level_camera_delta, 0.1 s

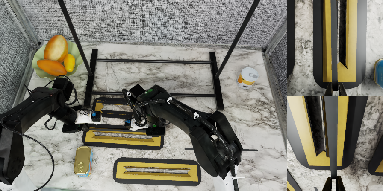R 59 848 329, 16 99 -2, 6 1 100, 7. L -224 850 342, 40 91 -6, -5 -5 -100, 7. Camera 893, 0 87 50, 100 0 0

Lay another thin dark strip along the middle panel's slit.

R499498504502501501496 L501494509505501498497
